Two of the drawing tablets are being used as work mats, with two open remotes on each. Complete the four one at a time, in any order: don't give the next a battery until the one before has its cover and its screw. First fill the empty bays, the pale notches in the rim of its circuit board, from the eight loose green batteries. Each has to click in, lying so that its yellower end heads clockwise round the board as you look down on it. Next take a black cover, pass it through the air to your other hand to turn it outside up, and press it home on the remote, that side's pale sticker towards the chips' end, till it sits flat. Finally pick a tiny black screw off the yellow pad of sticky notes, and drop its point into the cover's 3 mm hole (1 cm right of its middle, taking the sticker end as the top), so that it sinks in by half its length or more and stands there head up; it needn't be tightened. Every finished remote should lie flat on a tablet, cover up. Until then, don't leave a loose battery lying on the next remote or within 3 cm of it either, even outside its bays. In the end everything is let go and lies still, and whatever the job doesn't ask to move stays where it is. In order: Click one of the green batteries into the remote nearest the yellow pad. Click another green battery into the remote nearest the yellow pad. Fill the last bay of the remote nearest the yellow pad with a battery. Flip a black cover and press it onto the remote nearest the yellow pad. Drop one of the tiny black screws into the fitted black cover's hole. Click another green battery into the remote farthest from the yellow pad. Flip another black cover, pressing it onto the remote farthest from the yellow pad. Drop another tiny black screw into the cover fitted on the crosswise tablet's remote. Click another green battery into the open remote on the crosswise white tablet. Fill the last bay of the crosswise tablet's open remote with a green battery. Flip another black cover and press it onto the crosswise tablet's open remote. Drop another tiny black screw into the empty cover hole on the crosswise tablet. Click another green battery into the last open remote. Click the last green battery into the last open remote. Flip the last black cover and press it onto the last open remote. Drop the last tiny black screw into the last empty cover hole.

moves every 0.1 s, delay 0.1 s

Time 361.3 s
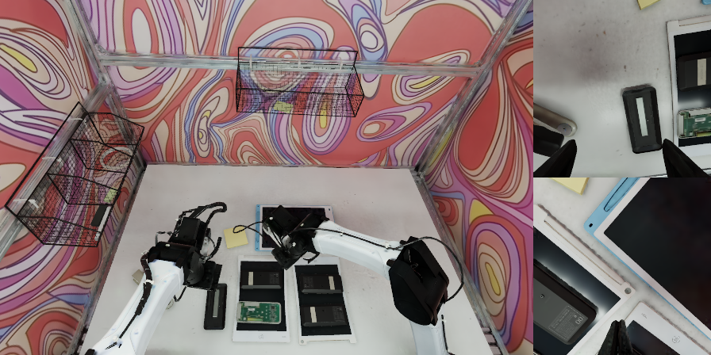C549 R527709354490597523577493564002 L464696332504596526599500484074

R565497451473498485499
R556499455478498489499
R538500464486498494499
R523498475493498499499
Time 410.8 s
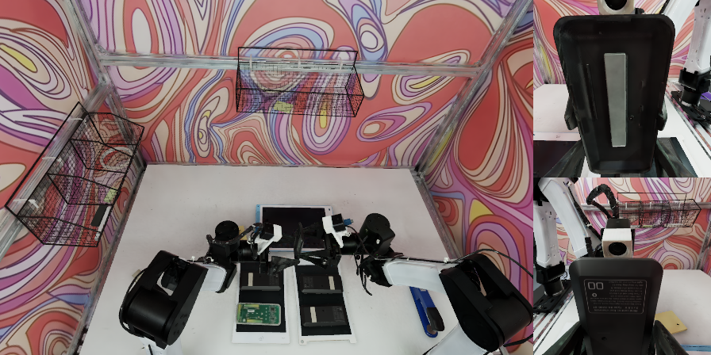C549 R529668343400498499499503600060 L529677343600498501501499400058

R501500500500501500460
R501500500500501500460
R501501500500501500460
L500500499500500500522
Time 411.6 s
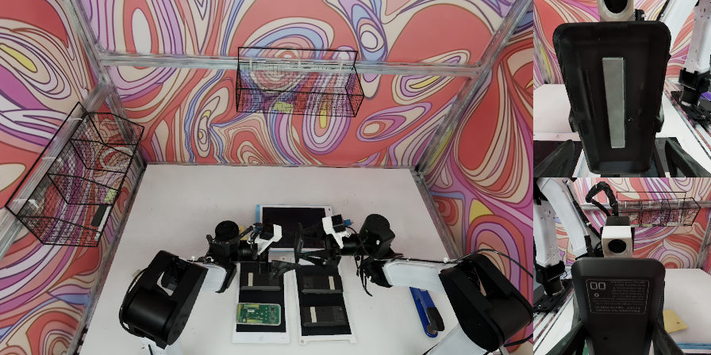C549 R530669343400499500500504600058 L529677343600498501501499400079

R499502496496503495490 L477500499
R496510491490505488490 L464501499495492502500
R492516486486506483490 L458505496491486504500
R490526482482507478490 L451509494484480506500
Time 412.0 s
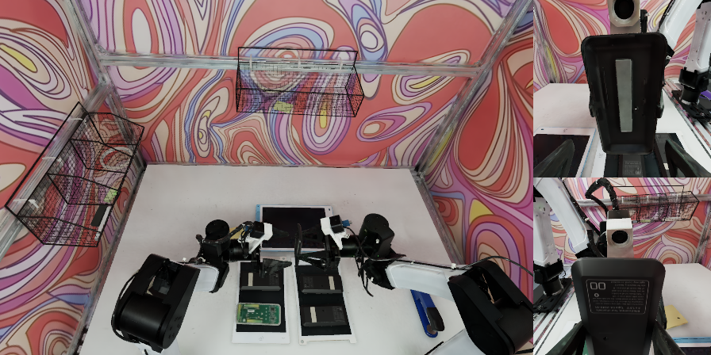C549 R529669342400504503503507600058 L521676344600498505505499400079

R489534482481508473490 L447515496479474508500
R489539482482508468490 L447522497475472509500
R490539482485507465490 L450528497473472510500
R491541478488505460490 L454533497471473511500
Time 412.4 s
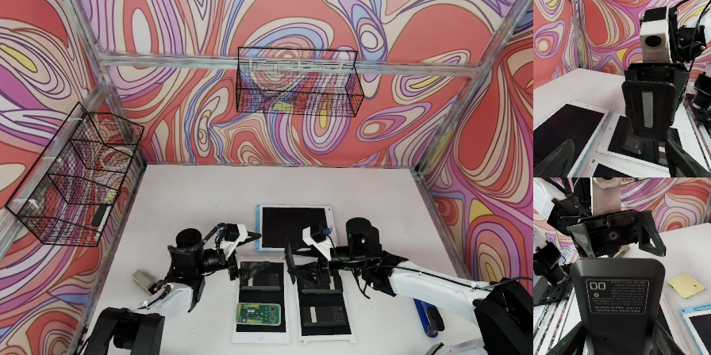C549 R523677335405529506513521597058 L505673342596505529529489405079

R493544475490503455490 L454538495470474511500
R494549473494499449490 L453541493468473512500
R497558472495496444490 L451541491467472513500
R503563470499492439490 L448540489465470514500
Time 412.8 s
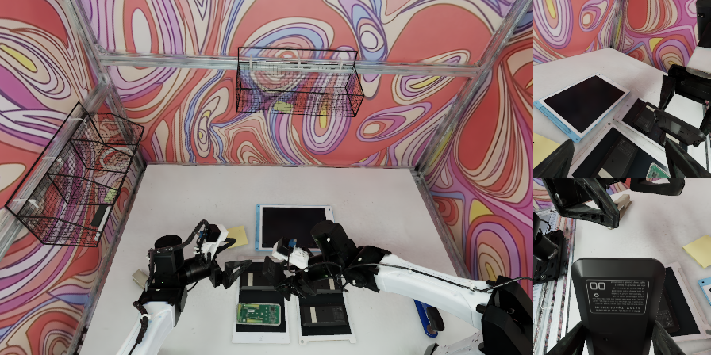C549 R515686327424565503520519596058 L490676341583521551555475420079

R508562469502488437490 L444536488465469515500
R514551475504487443490 L435538485460464519500
R520541482505487450490 L429541480455461522500
R527528490504490461490 L425542476451459526500
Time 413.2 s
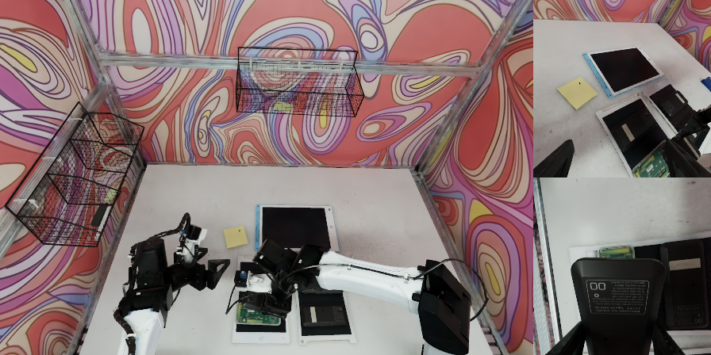C549 R508703318468595499513506599058 L473681340558549565581467452079

R526517495503493470490 L424544472449459528500
R523508496501496480490 L434541471451464528500
R516503497499498488490 L443536470456470526500
R513503496498499492490 L460525473466479522500
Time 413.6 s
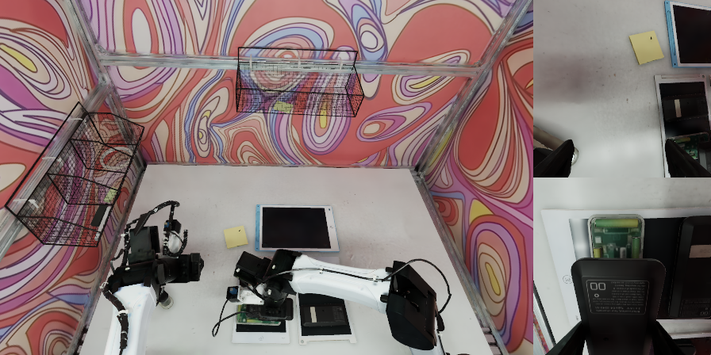C549 R511708317492600503507498600058 L454689338519584551598480496079

R509502496497499494490 L474517477474486518500
R507502496497500495490 L485511481482491512500
R506502496497500495490 L490507486488493507500
R504503497497500496490 L493506488492495504500
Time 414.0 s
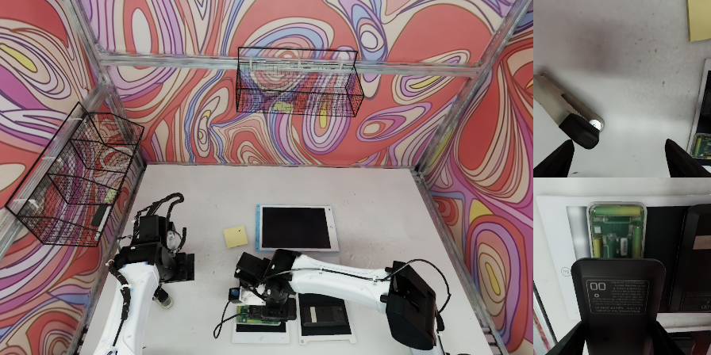C549 R513708317496600502506498600058 L447692334500595533599496510079

R503503497498500497490 L495506490494496503500
R502502498 L497505492494497502500
L497505493495498502500
L499505494496498501500
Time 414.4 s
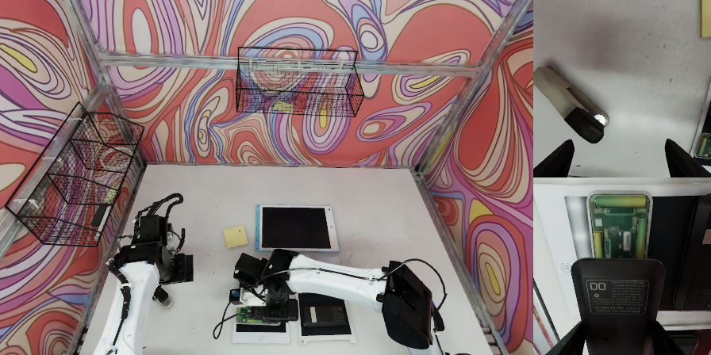C549 R514709316499600501506499600058 L446693333497595530599499513079

L499503496
L500502498
L500502499
hold
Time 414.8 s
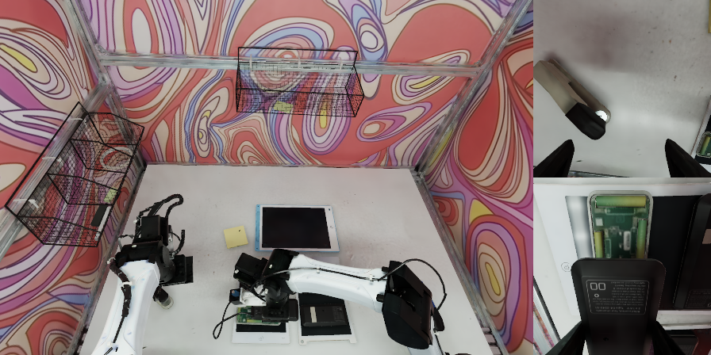C549 R514709316499600501506499600058 L446693332496596527599500515079

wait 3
R494502500
R489505501
R481508500500500501490
R477511499500500501490
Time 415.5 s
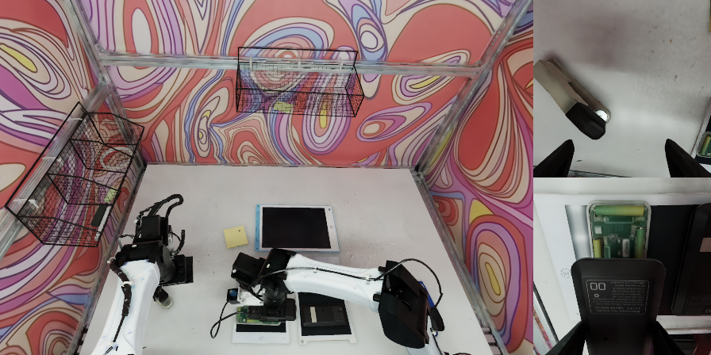C549 R512710317499600501506499600058 L446693332496596527599500515079

R475513498
R475513498501501501490
R485512499
R494511499
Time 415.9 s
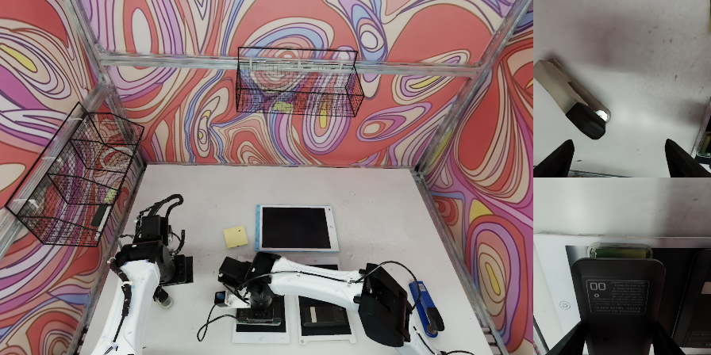C549 R503714317497600501504499600058 L446693332496596527599500515079

R499508500
R500507501
R501507500
R503507500
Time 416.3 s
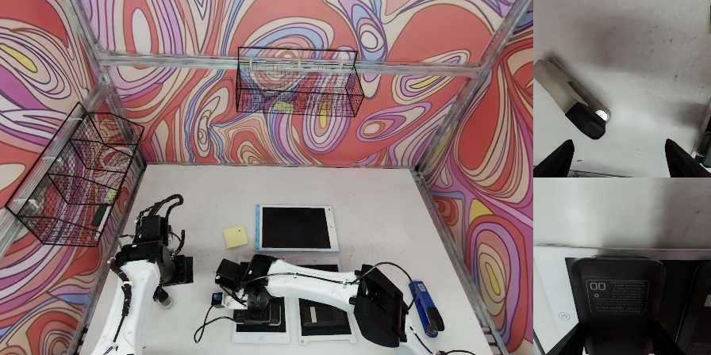C549 R502715317496600501504499600058 L446693332496596527599500515079

R504507499
R504507499
R504507499
R504506499
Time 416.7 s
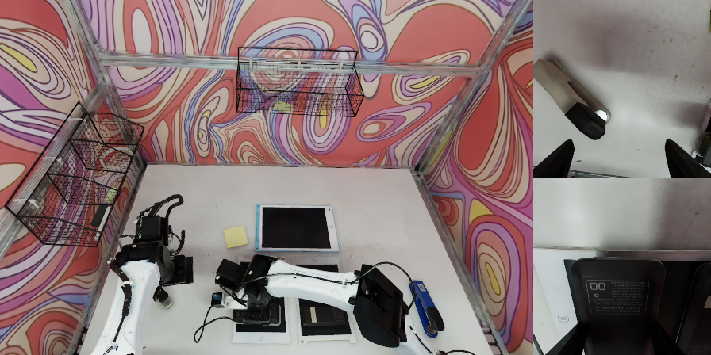C549 R502716317496600501505499600058 L446694332496596527599500515079

R502504500
R501502500
hold
hold
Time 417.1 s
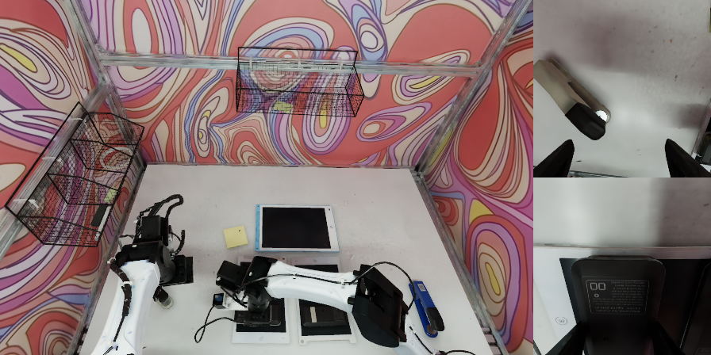C549 R503717317497600501506499600058 L446694332496596527599500515079

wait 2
R501502500
R502503501499500499490
R502504501
R502504501
R501504501
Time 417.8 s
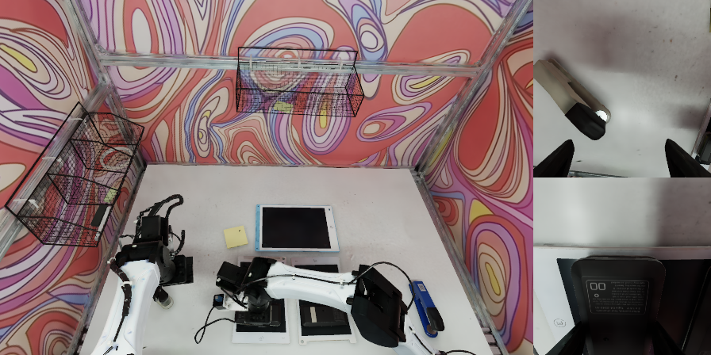C549 R503718316498600501506499600058 L446694332496596527599500515079

R502505501499500499490
R504511500498500497490
R507518499498500495490
R510524497497500493490
R514530496496500491490
R519539494495500488490
R524548492494500485490
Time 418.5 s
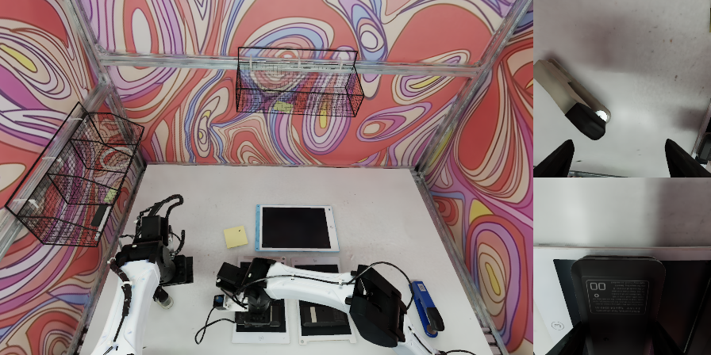C549 R503719316498600501506499600058 L446694332496596527599500515079

R531558489493500482490
R538568487491500479490
R538566487492500480490
R500500500500500500490
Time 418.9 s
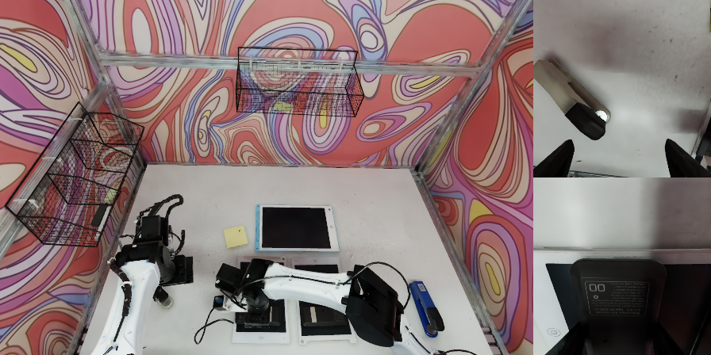C549 R503721316500600501506499600059 L446694332496596527599500515079

R500500500
R501501500
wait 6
R501500500500500500518
R501499500500500500518
R501497500500500500516 L506496522512503502460
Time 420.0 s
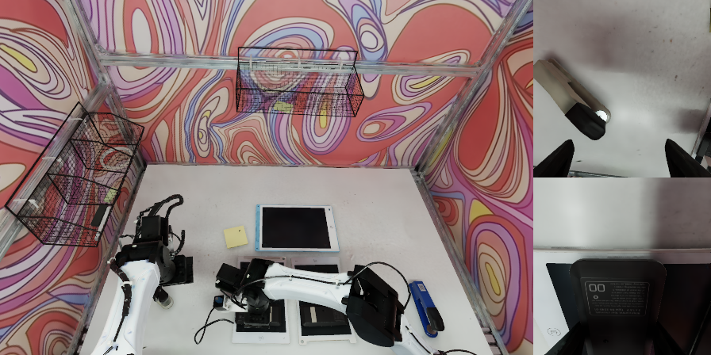C549 R503720316500600501506499600067 L446694332496596527599500515079

R501494500 L513492545526506504460
R501489500501500502500 L530494563533510504460
R501484500501500503500 L541492575538512503477
R500476500502500505500 L547491580538511501487
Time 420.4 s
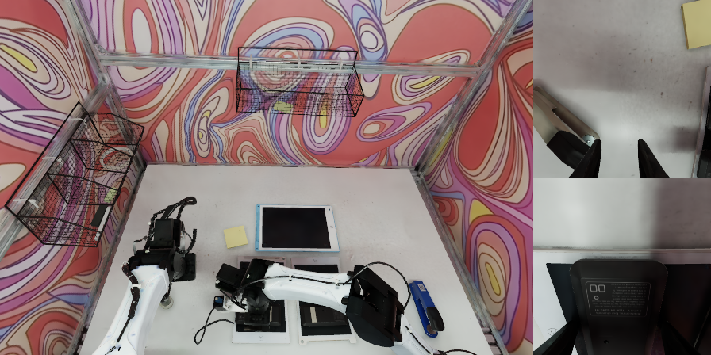C549 R503721316500600501506499600075 L453696341498591542600501504025

R500468500502500506500 L546492581537510500500
R509460504503511508500 L543492578535508498500
R519454508503521509500 L542489576535508497500
R543455513504529509500 L541488572535508496500
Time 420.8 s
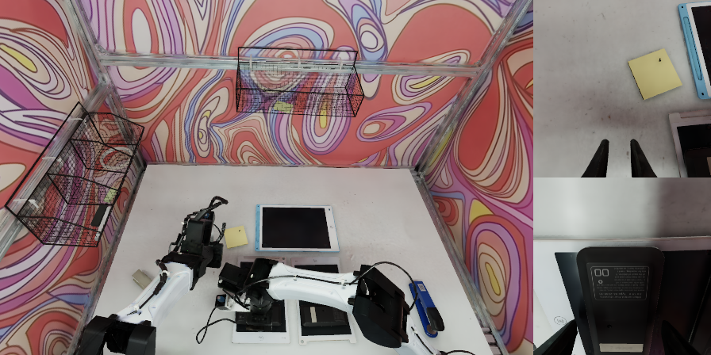C549 R506717315498600501510499599075 L469702359506577564599502489018

R557459519504533510500 L541488569535508495500
R569465524505534509500 L537494562532508495500
R568469526506532509500 L534498556530509495500
R566473524506530509500 L526500543526508496500
